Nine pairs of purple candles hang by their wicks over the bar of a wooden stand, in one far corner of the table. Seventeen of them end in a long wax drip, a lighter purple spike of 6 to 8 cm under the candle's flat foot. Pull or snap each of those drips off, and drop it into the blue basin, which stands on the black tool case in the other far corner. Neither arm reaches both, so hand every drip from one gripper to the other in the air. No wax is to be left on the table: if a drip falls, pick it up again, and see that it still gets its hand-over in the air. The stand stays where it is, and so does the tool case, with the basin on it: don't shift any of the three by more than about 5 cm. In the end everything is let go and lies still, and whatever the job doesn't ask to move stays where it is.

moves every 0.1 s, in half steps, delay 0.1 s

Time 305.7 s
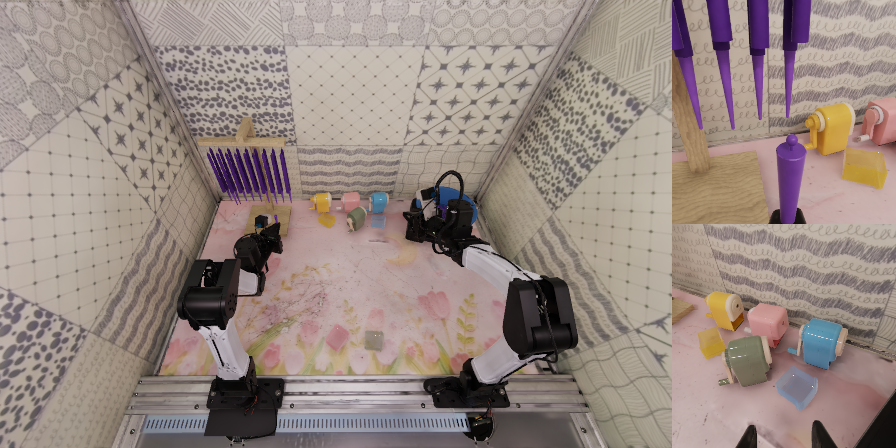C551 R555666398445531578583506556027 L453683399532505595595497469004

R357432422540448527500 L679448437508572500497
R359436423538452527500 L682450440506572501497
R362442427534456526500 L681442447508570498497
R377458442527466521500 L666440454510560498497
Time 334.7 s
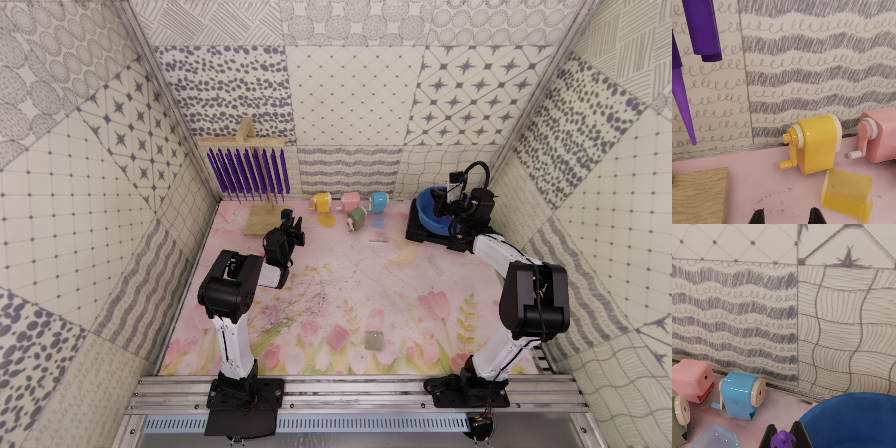C551 R584657417467517593594501534008 L463684409516506598599500484021

R608540532483526495492 L424488561508476498500
R581532521487518496492 L446488547506486499500
R546520507491510498492 L471486530506492499500
R525512501496506499492 L485488519
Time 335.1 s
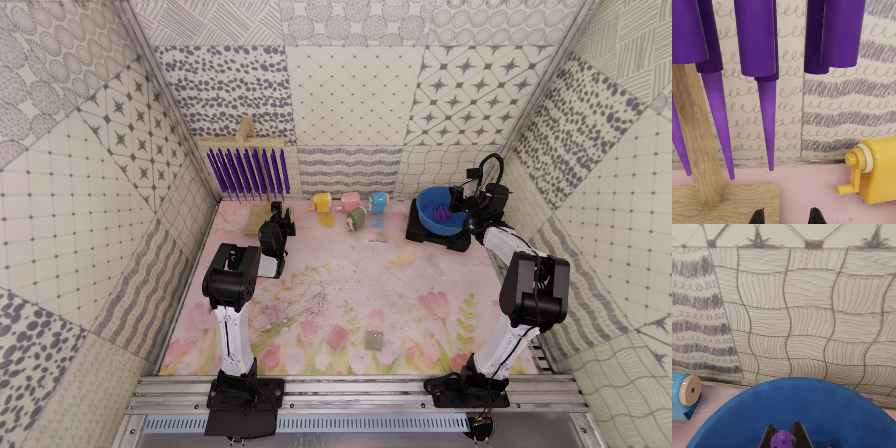C551 R600661422480524595598500520008 L452685418503503600600501497021

R514508499 L492490512
R512508498 L492488510
R512508498 L492486510
R512508498 L492486510
R510506498 L491488508
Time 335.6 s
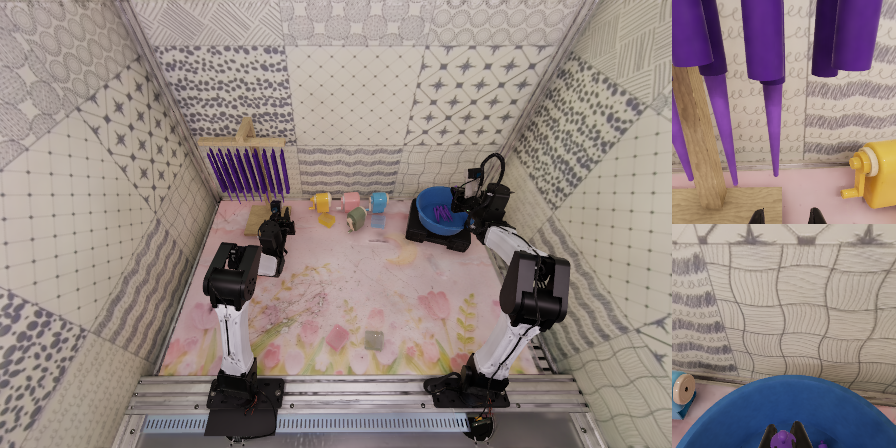C551 R601662423481524595598500520008 L452684419503503600600501497021

R510506498 L493492505
R506506499 L494498503
R502506500
R500506500
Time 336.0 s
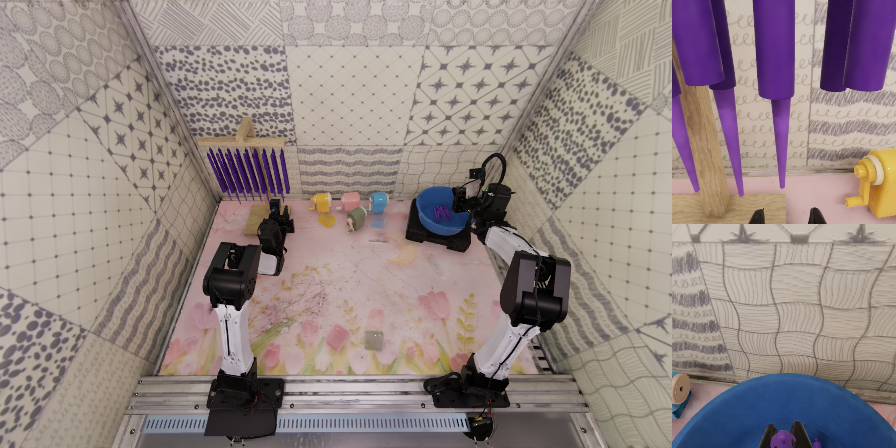C551 R602662422482525595598500518008 L451683420502502600600501498021

R498504500
hold
hold
hold
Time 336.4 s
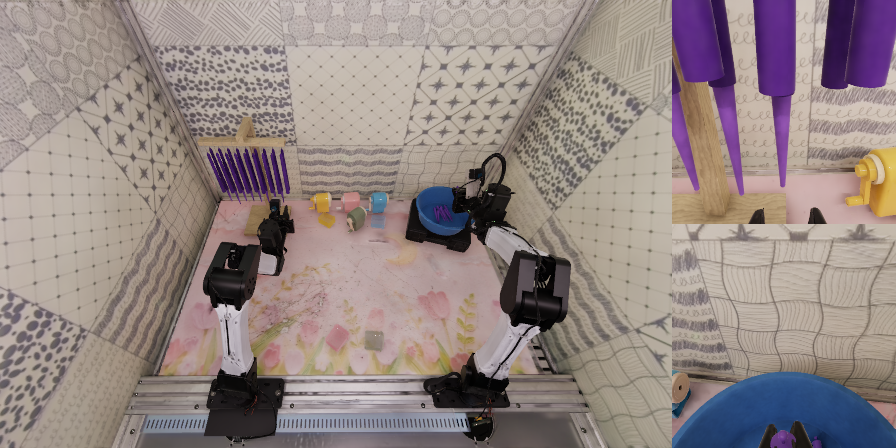C551 R603662423482525595598500518008 L451684420502502600600500498021

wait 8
R499522504491500498492 L499498518
R500542508485500497492 L497500537
R499568515470500494492 L497502549
R499580518462500493492 L497514547494502499500
R495578517462500491492 L499522529490502500500
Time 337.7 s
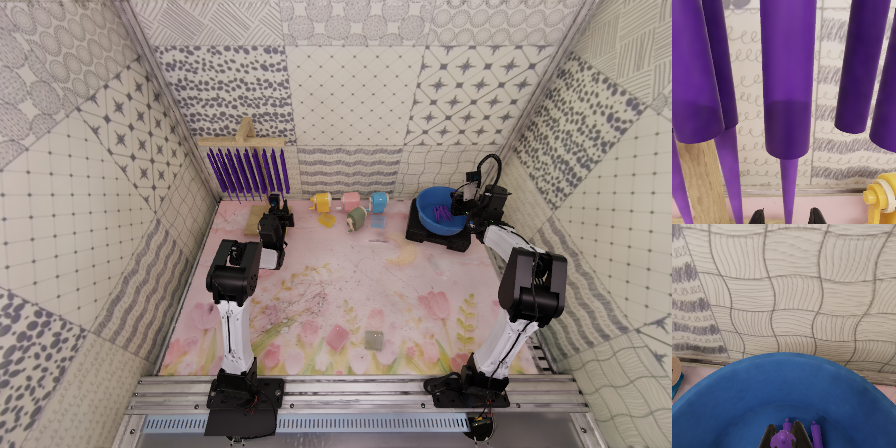C551 R603670424483534592598501518008 L450681426501498600600500499021

R490576512464500493492 L502526512490504500500
R490558502475498495492 L504526501490504502500
R491538498485498497492 L508522498492504502500
R495516497493498497514 L506522499492504502496
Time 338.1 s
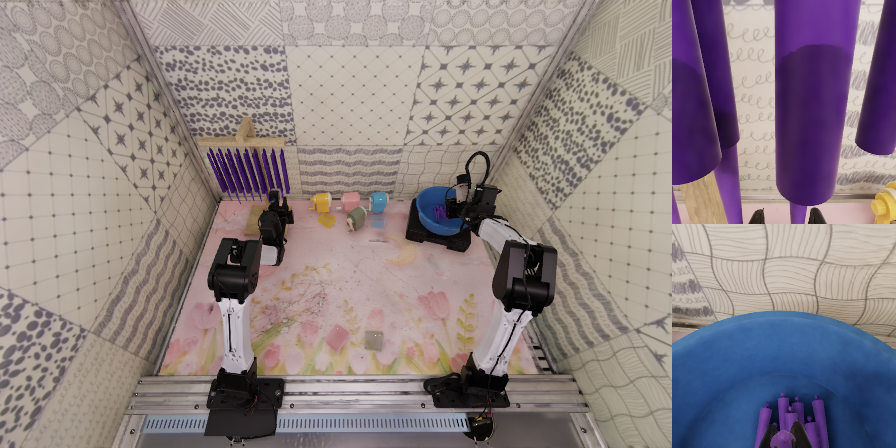C551 R603682426485550585599501517008 L449681429500499600600500500021

R496502501500500498514 L506520499492504502500
R494496501500498500512 L506518499492502502480
R494494501 L504514499494502501482
R483476497500498500506 L502510500498500500494
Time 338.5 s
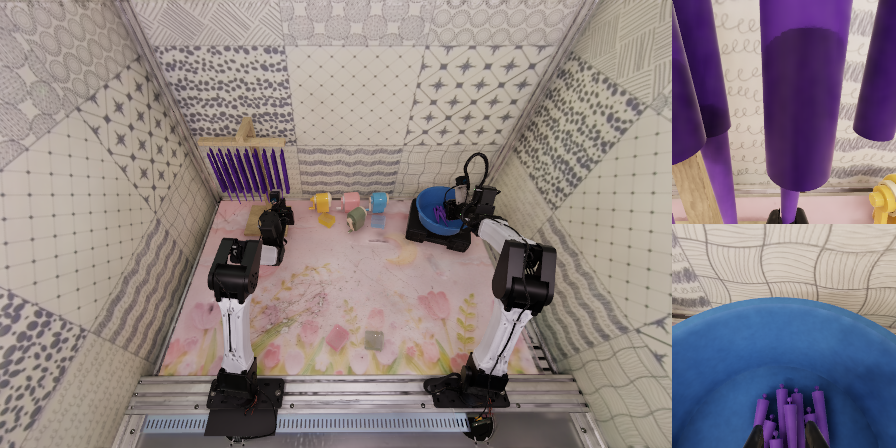C551 R603683426486551585599500517021 L450683429501501600600500499005

R474458491500498500506 L502508500
R448432475 L502518500
R425402460 L502528500
R398380438515490505500 L503536483
